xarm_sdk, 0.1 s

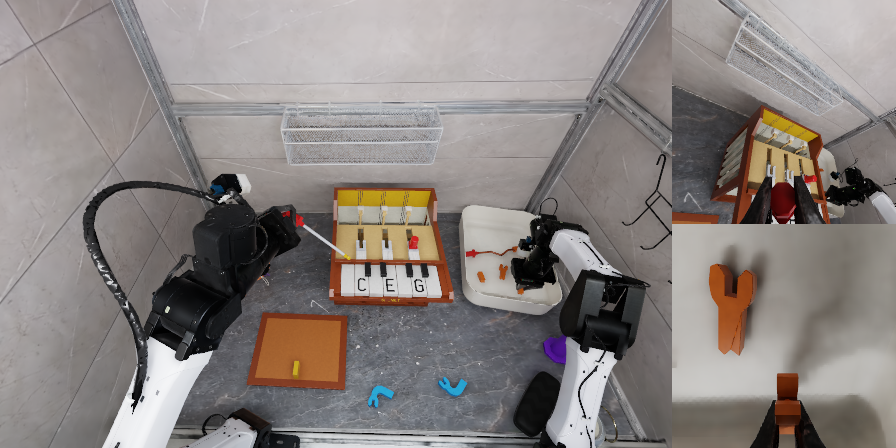R 452 -389 38, 2 -1 -100, -14 -99 1, 12. L 292 222 468, 94 -20 -26, 0 -79 61, 17. Camera -102 92 877, 67 7 -73, 8 -100 -2
right.set_servo_cartesian([452.0, -388.7, 38.1, 179.4, -1.4, -7.8])
right.set_gripper_position(106)
left.set_servo_cartesian([292.3, 222.3, 468.0, 113.0, -48.2, 60.6])
left.set_gripper_position(150)

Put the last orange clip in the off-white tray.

right.set_servo_cartesian([446.7, -390.7, 36.9, 179.2, -0.2, -7.0])
right.set_gripper_position(0)
left.set_servo_cartesian([292.1, 222.4, 468.3, 112.9, -48.1, 60.6])
left.set_gripper_position(0)
